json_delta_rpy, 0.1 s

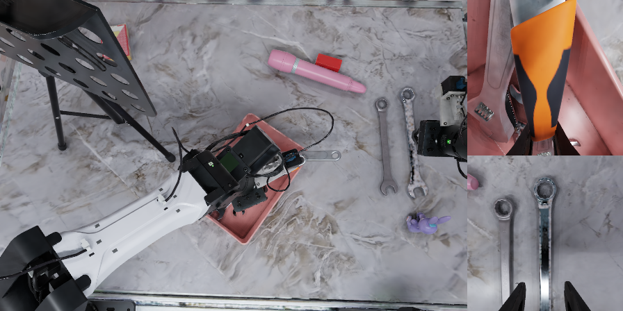R 387 -390 67, 41 0 -91, 0 -100 -1, 38. L 280 -32 49, 15 -32 -94, -92 -39 -2, 22. Camera 149 0 755, 26 2 -97, 3 -100 -1

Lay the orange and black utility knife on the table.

{"left": {"position": {"x": 1.1, "y": -1.4, "z": 10.3}, "rotation": {"roll": 0.2, "pitch": -0.1, "yaw": 0.0}, "grip": 0.00}}
